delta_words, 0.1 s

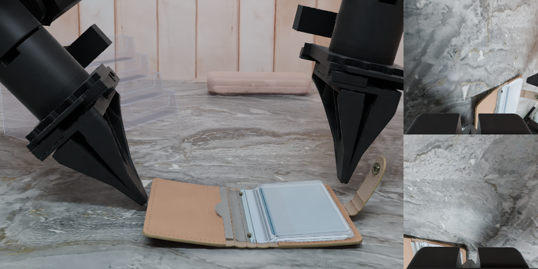R 123 160 430, -20 98 -1, 98 20 3, 0. L -53 171 402, 66 75 2, 75 -66 3, 0. Camera 187, 0 29 96, 100 0 0

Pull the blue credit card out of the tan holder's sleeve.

R down 6 near 4 tipaway 0
